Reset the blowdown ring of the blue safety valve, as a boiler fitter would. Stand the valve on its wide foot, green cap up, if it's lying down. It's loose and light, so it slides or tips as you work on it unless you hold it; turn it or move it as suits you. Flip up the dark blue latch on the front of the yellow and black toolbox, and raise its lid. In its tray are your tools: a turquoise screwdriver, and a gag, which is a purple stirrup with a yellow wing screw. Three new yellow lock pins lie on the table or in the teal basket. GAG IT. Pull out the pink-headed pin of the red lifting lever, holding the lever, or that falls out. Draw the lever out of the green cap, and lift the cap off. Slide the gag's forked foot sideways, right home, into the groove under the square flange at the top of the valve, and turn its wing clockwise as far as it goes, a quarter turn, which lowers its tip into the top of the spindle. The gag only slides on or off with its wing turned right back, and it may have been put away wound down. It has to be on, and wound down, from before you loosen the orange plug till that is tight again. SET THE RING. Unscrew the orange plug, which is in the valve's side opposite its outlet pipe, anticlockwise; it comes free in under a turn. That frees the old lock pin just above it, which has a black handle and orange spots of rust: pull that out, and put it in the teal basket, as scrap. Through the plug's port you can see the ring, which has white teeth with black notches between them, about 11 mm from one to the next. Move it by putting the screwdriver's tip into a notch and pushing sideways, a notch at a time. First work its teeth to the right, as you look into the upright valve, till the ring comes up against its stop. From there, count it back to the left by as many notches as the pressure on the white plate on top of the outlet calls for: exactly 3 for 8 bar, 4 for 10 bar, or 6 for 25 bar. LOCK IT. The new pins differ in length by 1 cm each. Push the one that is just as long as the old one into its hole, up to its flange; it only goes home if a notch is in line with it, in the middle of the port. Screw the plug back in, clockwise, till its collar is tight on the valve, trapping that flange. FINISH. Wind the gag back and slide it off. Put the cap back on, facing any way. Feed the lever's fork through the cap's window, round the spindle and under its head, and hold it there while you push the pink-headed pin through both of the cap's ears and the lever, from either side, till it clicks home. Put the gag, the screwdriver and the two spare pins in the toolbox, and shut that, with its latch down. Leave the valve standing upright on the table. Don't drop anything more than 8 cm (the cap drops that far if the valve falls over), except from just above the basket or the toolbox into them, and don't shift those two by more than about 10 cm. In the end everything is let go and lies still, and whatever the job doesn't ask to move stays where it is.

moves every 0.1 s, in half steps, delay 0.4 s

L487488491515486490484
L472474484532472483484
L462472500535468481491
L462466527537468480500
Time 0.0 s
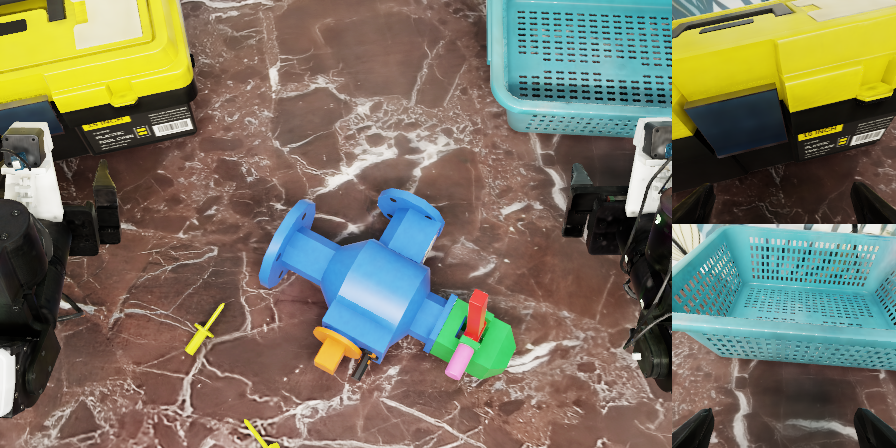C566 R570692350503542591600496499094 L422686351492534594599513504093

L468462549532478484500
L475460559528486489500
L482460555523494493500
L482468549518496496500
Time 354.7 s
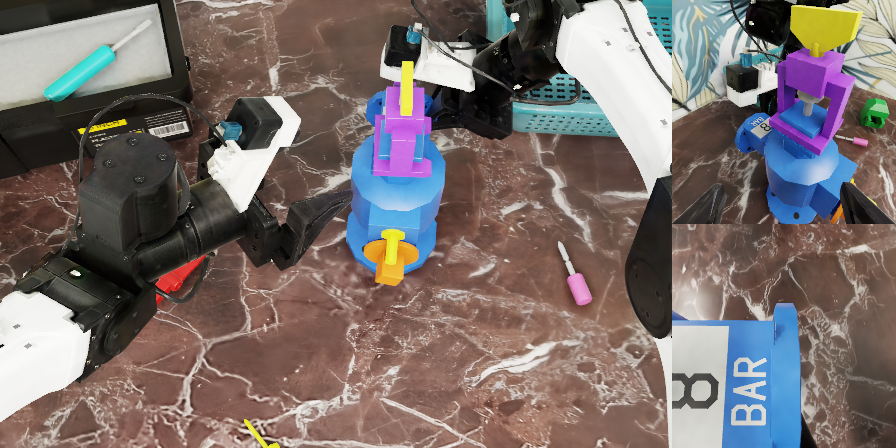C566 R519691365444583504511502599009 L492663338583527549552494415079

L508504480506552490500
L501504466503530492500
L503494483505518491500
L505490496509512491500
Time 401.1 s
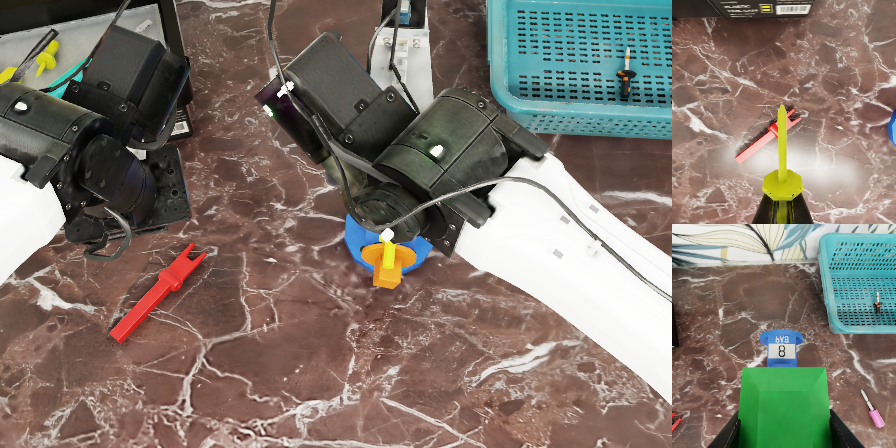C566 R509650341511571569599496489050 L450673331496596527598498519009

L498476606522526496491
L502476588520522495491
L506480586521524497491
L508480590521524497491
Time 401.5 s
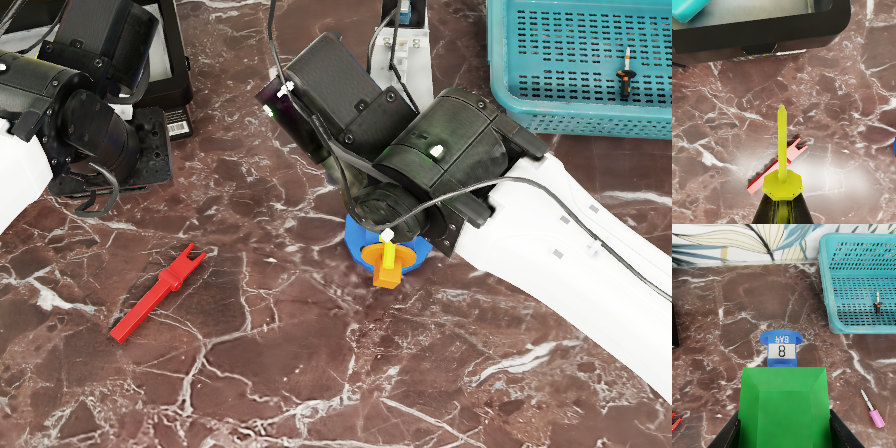C566 R509650341511571569599496489050 L446672342497595532599499511009

L503482607522526496491
L503482589522520494491
L505484589522522496491
L506484590522522496491
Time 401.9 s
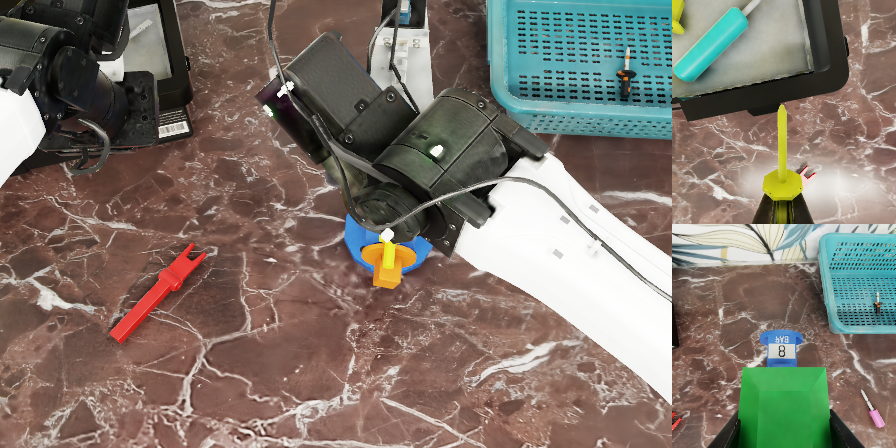C566 R509650341511571569599496489050 L443673354499594535600500502009

L507482610524524495491
L507484592522520496491
L508484576520518495491
L512480565518518496491
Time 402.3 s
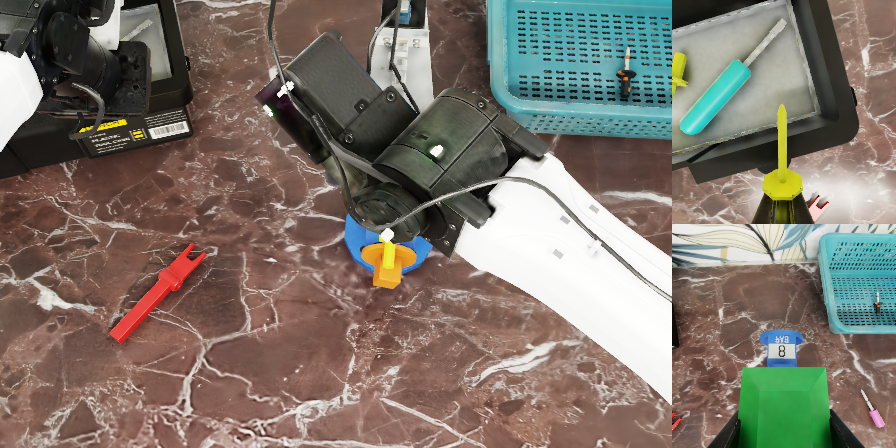C566 R509650341511571569599496489050 L440675365501592539600501495009

L516492557517514494491
L514508542515510495491
L514514524513508494491
L515516522513506494491
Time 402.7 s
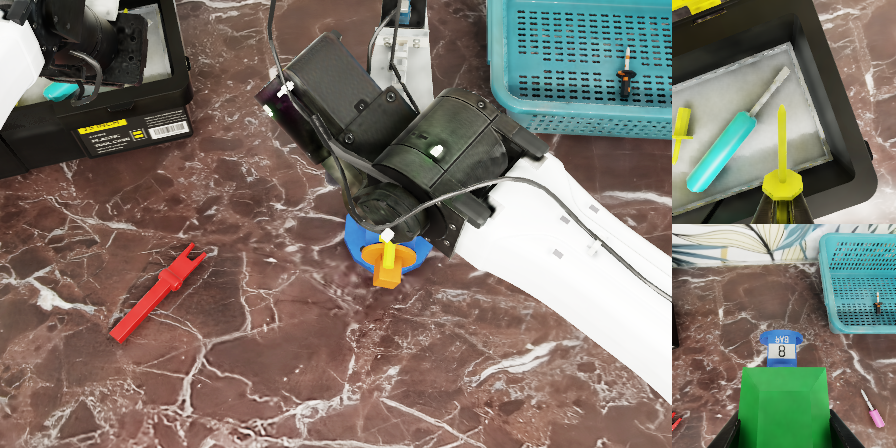C566 R509650341511571569599496489050 L439677376503590542599502488009

L514508524514506493491
L516498528514504493491
L516492528516504492491
L515492526514504493491
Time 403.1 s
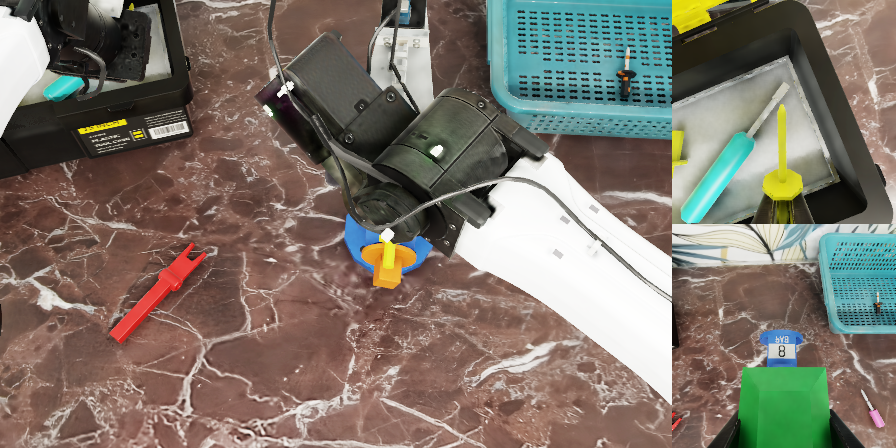C566 R509650341511571569599496489050 L438681379504590543599503484009

L513500523513504494491
L513498523513504494491
L513498523513504494491
L513496518510504493491
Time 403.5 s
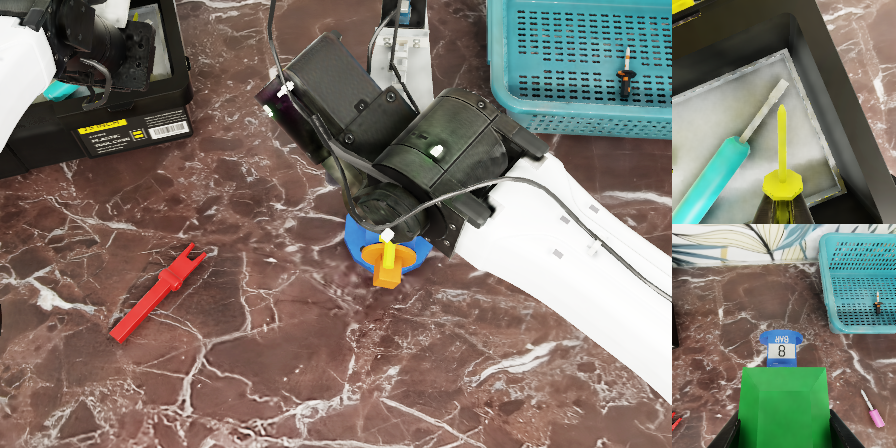C566 R509650341511571569599496489050 L439685379505590544599503484009

L513494514508504494491
L512492512506504495491
L513492509506504495491
L513492509506504495491
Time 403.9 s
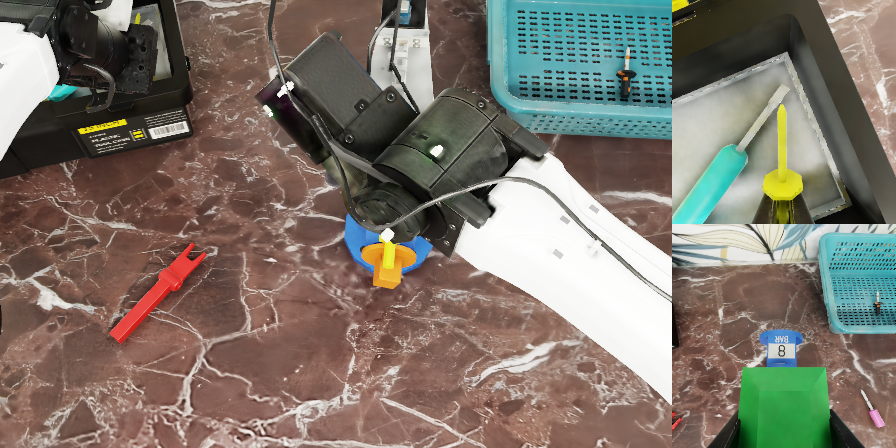C566 R509650341511571569599496489050 L439686381505589546599503484009

L513492509506504495491
L511492508506504495491
L510490506505504496491
L507490505
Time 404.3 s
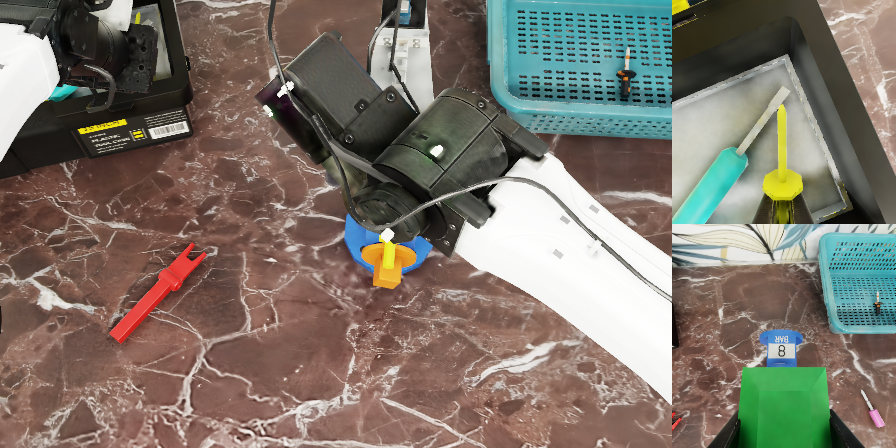C566 R509650341511571569599496489050 L439686381505588547599503484009

L504490505
L504490503
L502492504
L502492504
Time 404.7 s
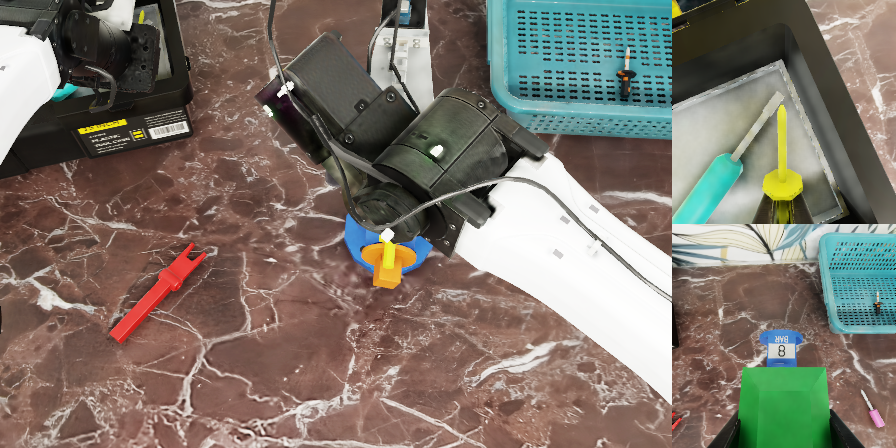C566 R509650341511571569599496489050 L440687382507588548599501483009

L500492504
L499492503
L499492503
L500492504
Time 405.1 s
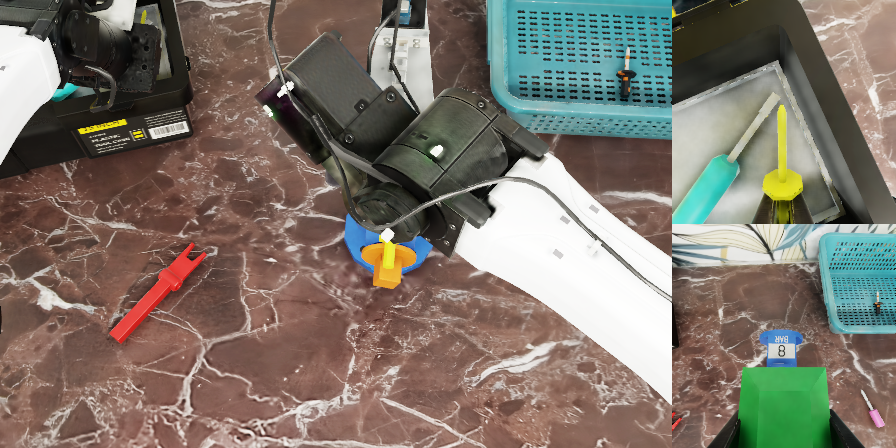C566 R509650341511571569599496489050 L440686382508587548598500482009

L499492503
L499492503
L499492503
L499492503
L499492503
L499494503
L499494503
L501496502
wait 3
R500504500
R500510500
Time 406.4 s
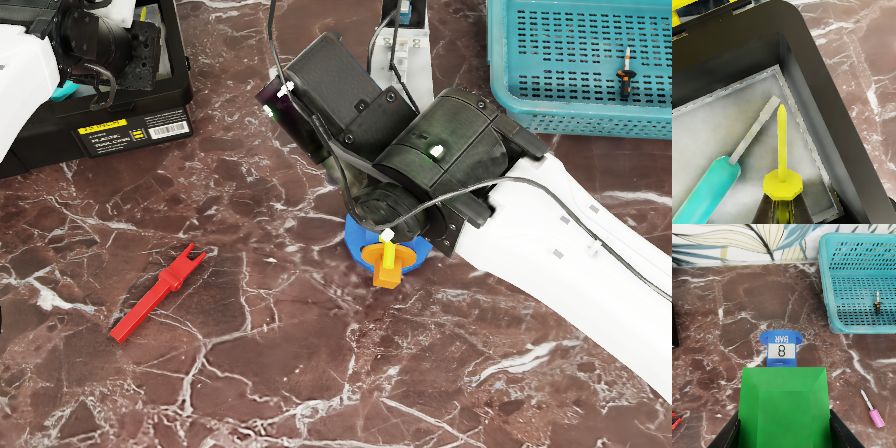C566 R509650341511571569599496489050 L440686382508587548598500482009

R500516500
R500522500
R499518503
R499520503
R498520501
R498524501
R496518502
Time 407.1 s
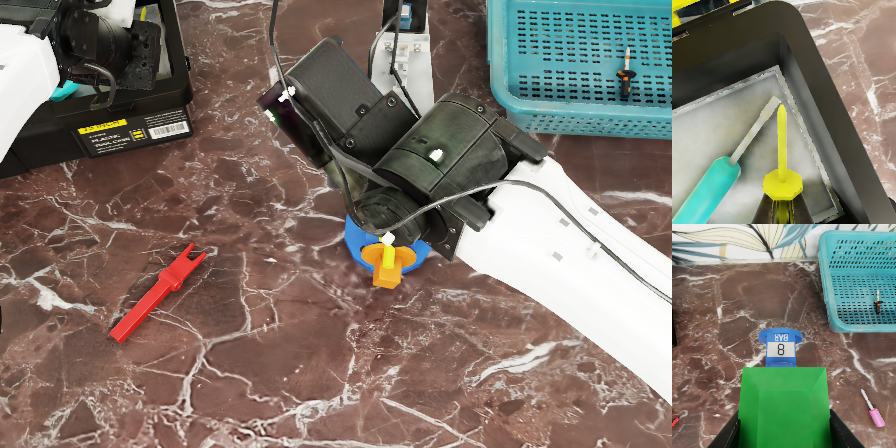C566 R509651341511571569599496489050 L440686382508587548598500482009

R499512503
R496512502
R496510502
R496510502
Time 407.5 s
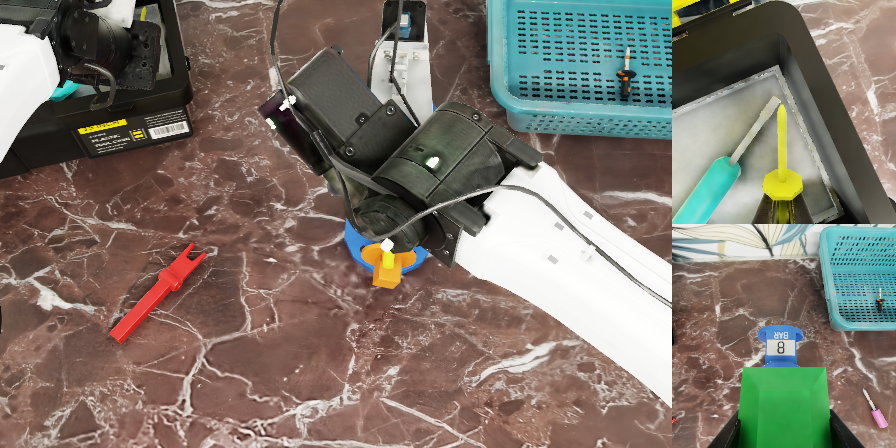C566 R509653340511571569599496489050 L440686382508587548598500482009

R499510503
R496510502
R496506502
R496504500
R498504501
R498504501
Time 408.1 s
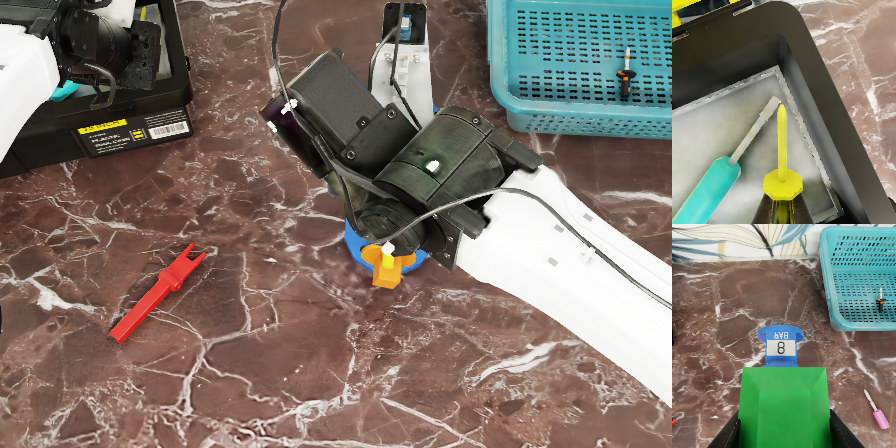C566 R509654341511571570599496489050 L440686382508587548598500482009

R498504501
R497504499
R499504498
R500504500
R500504500
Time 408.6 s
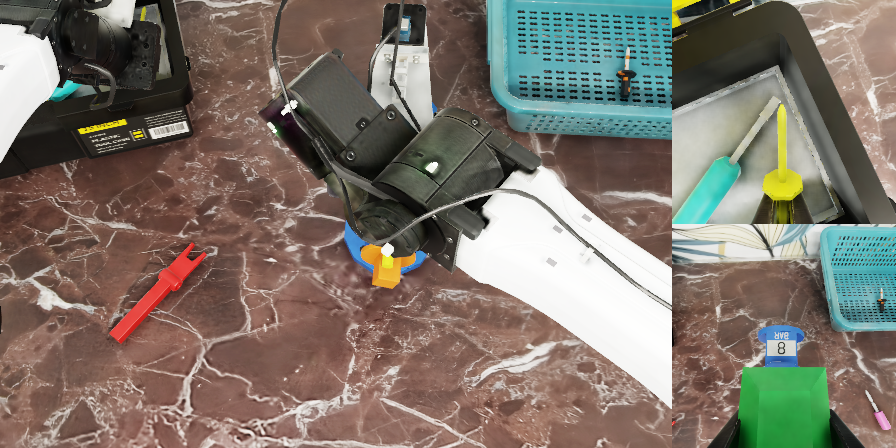C566 R509654341511571570599496489050 L440686382508587548598500482009

R499504498
R499504498
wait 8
R500502500499500498527 L499504498500500500519
R500500500499500498527 L499506498500500500519
R500500500500500500524 L499506498500500500516
L498508496
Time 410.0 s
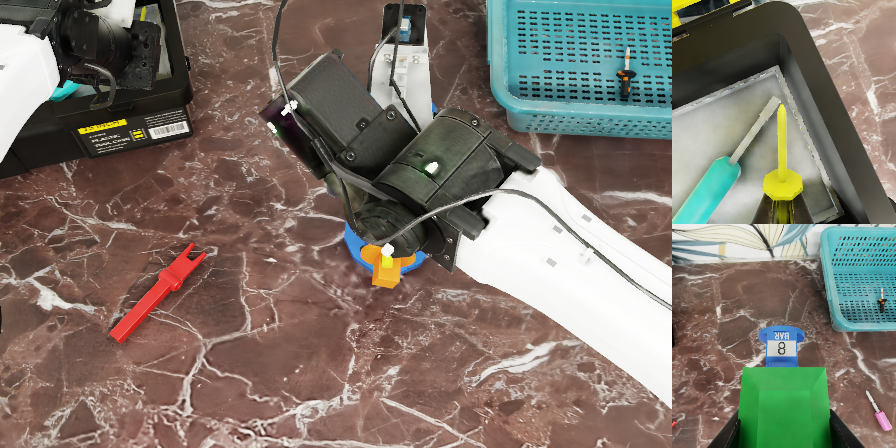C566 R509654341511571570599497489050 L440686382508587548598500482009

R498464477 L499482494
R493428454 L498454492
R494412447 L498428492
R497416448 L498412492
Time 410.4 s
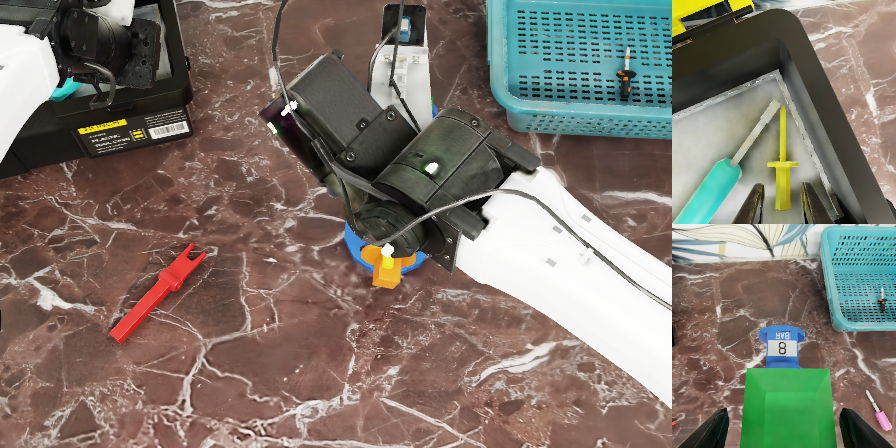C566 R509654341511571570599496489075 L440685383509586550598501482027

R516456464499504494500 L498446483494500501500
R525484479498506492500 L498486477487500502500
R542512473501504493500 L482504477490496503500
R555524462503500496500 L469492486497490504500
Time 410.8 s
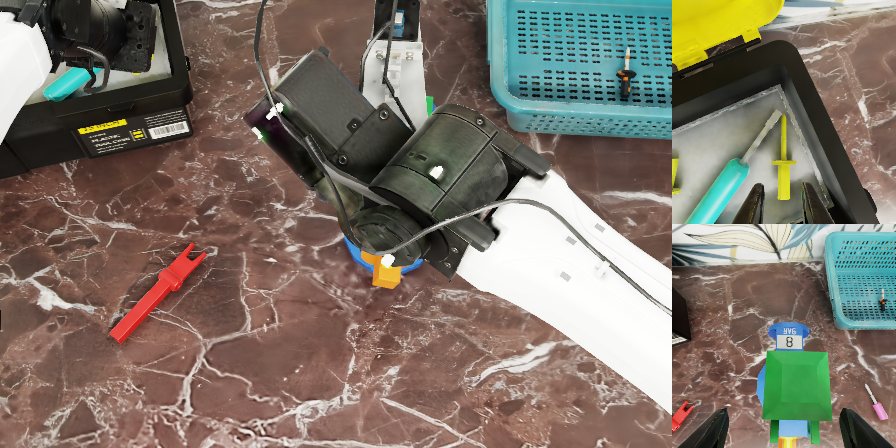C566 R506646336507571570600499491075 L441677384509585552598501482027

R569530453506498499500 L458472496505488502500
R547500468512498506500 L460470495507488501500
R538500477513496509500 L451462499512484501500
R537514480512496507500 L449458505516482501500
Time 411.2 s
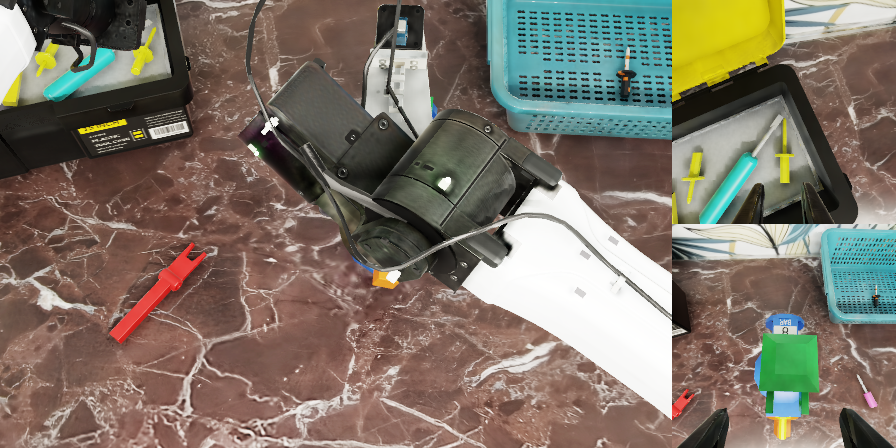C566 R509646331509573568599495491075 L440669384509584553598501482027

R549534472511494504500 L444452509519480502500
R535518481510494506500 L452462512516482501500
R531516487511492508500 L451458513518482500500
R533524495512492510500 L449456514518482500500
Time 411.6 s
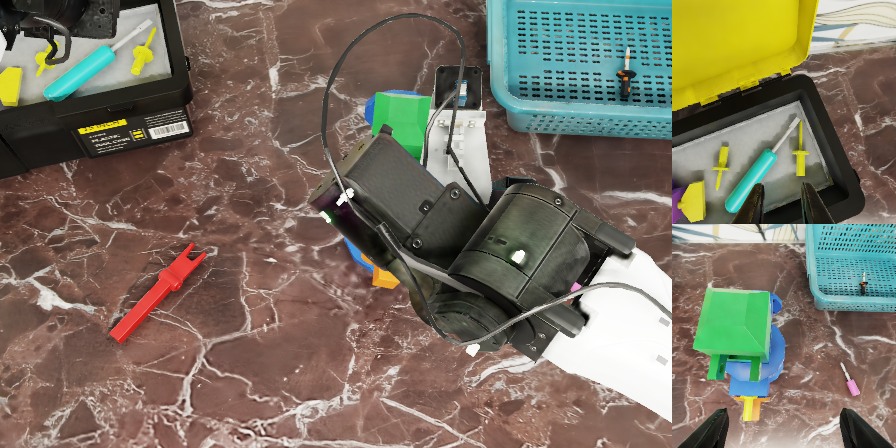C566 R518652323509573568600495493075 L435662384506581559599502488027

R546544489510490506500 L442448513521480501500
R532528493507492505500 L451458513518482500500
R526524499511490508500 L451452513520482499500
R526530503511488508500 L450448515522480500500
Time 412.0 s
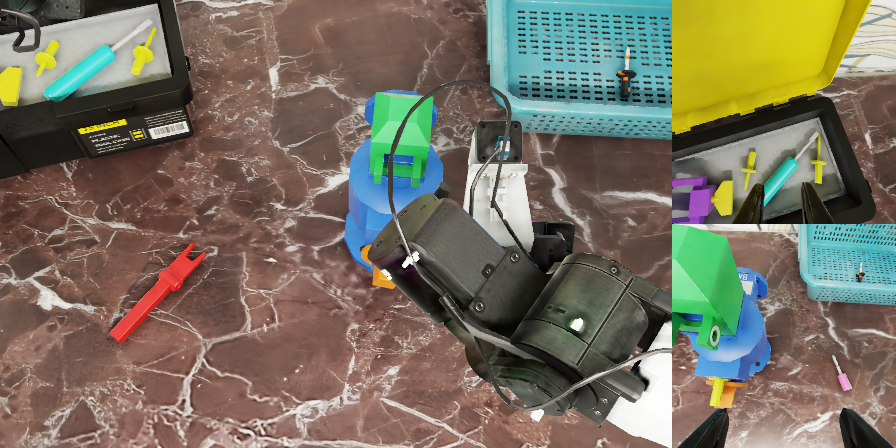C566 R526659318506571570600495496075 L428654385500574567600503496027

R541548498510488506500 L443442516524478499500
R527530500510490506500 L452450515520482499500
R520526504511488508500 L449444514522482500500
R521530507511486508500 L448436516524482499500
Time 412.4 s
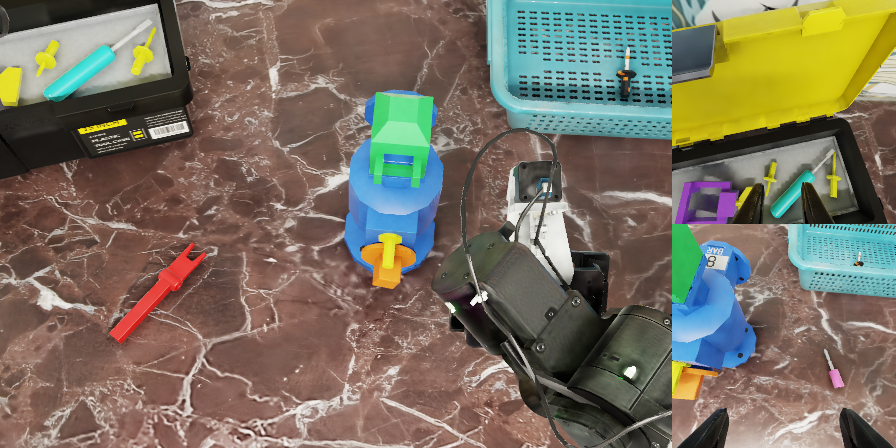C566 R534668315503571571600496499075 L421645386495567574600503504027

R537546502510486506500 L442422517529480499500
R524530504509486505500 L450430515525482501500
R517526507512484506500 L466450512518486500500
R519528511512482507500 L484474508511492499500
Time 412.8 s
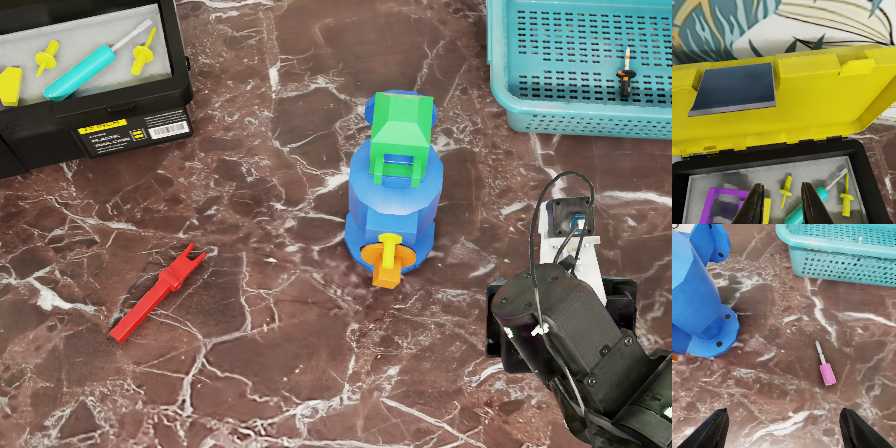C566 R542678313500570572600497503075 L414639387488561579599503513027

R532542507512484506500 L492488506506496499500
R521530506512484506500 L492494506
R507518510512482506500 L492494506
R503508514514482506500 L494494505
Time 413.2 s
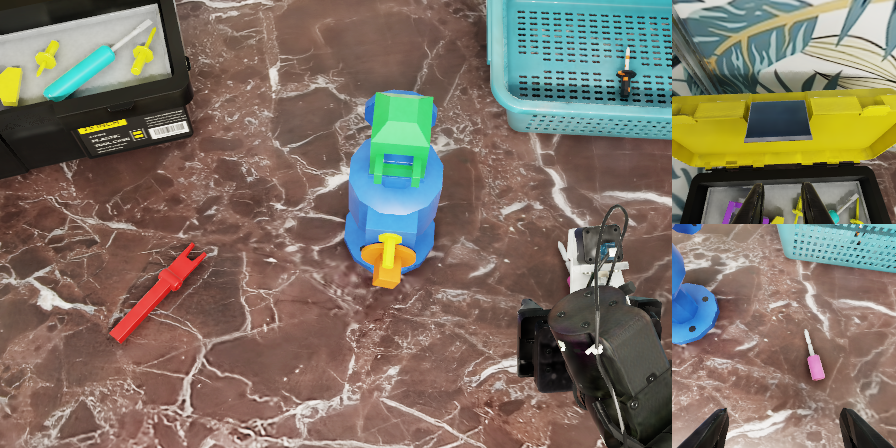C566 R550687311498569572600497506075 L407630389482553583598501520027

R507508514513484505500 L494496505
R504506513513486505500 L494498505
R498500514511486504500 L495500504
R496494515511488504500 L496500502
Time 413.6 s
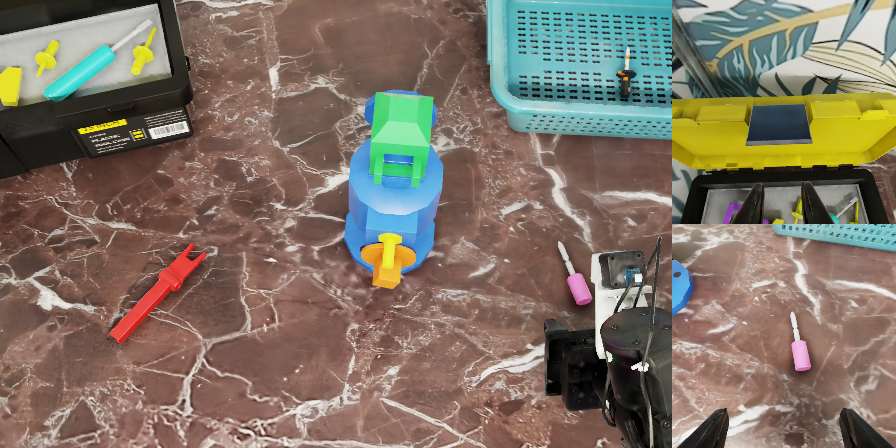C566 R557696310494569572600498509075 L407630389482552584598501520027

R498494514511490504500
R499496512511492504500
R500498509508492503500
R501498511508492503500
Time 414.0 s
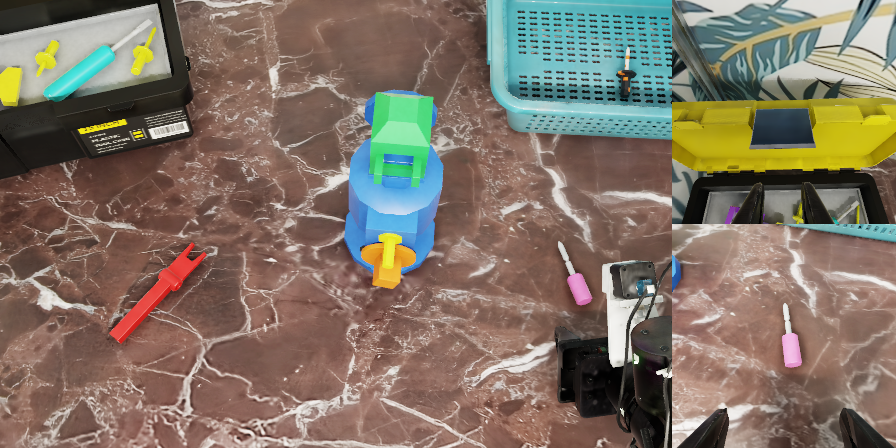C566 R560701310492568573599499513075 L406629390481551584598501521027

R499494512508492503500 L501504502
R494490512508494503500 L501504502
R492486511508494503500 L501504502
R492486511508496503500 L501504502
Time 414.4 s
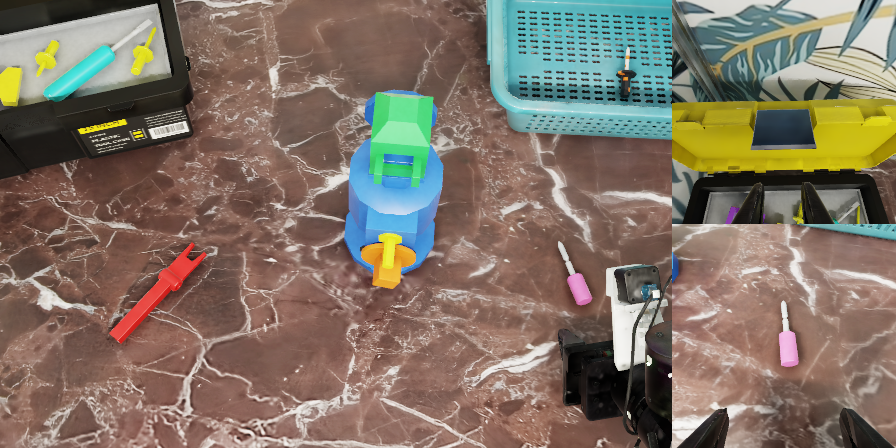C566 R561703310490567573599499514075 L406629390481550584598501521027

R494488510507496501500 L501506502
R494488510505496502500 L501510502
R495490507 L501510502
R496492506 L501508502
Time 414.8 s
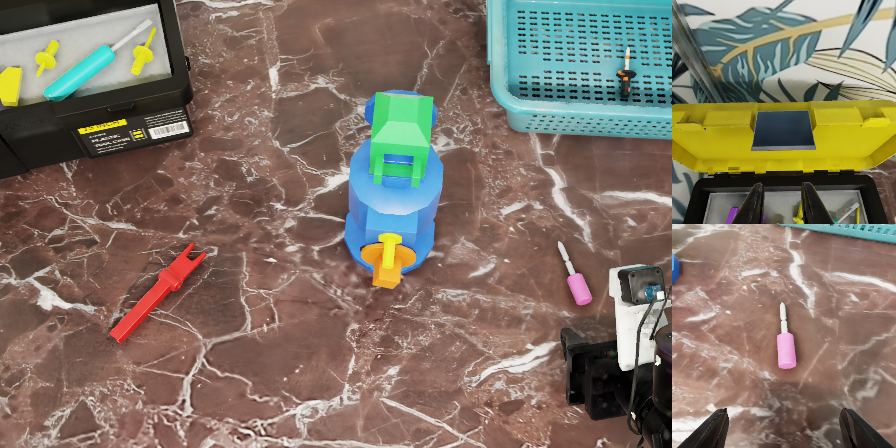C566 R561703310488566574599500516075 L406628390481550585598500521027

R500494504 L501508502
R500496504 L501508502
R501496502 L501508502
R499496503 L501508502
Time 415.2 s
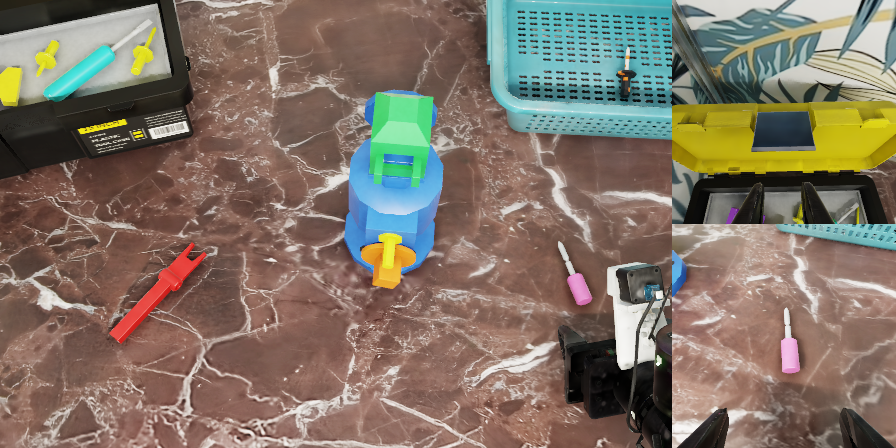C566 R561702311487565575598500518075 L406628390481550585598500521027

R501496502 L500508500
R501496502 L501508502
R501496502 L500508500
R501496502 L500508500
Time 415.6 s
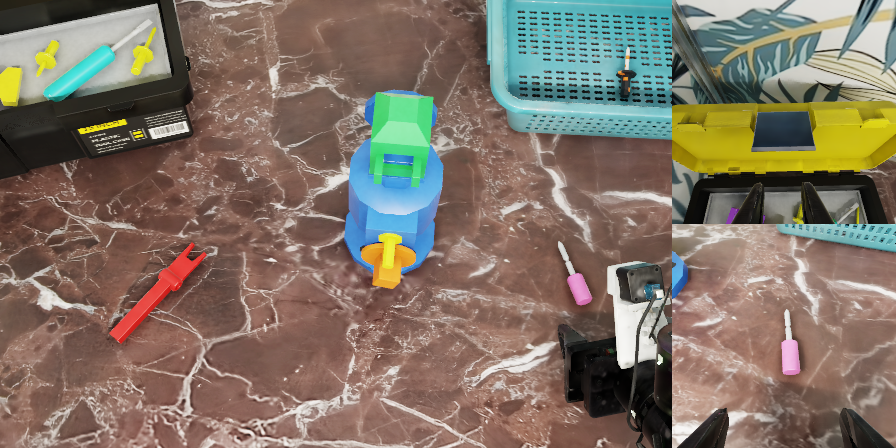C566 R561702311486564575598500518075 L406628390481550585598500521027

R501496502 L502506499
L502504499
L502504499
L502504499
hold
L500504500
